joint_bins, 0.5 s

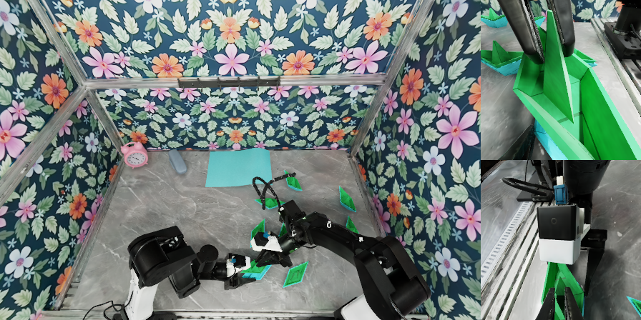R joints 29 90 47 -39 -57 -66, 166 -55 113, -34 78 -53, 94 26 -21, 9. L joints -51 117 18 75 33 13, 158 -29 32, 7 -94 -34, -100 -7 0, 49. Camera -85 -24 910, 65 4 -76, 2 -100 -3

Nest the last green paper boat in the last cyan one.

128 141 116 153 128 127 22 128 128 128 128 128 128 129
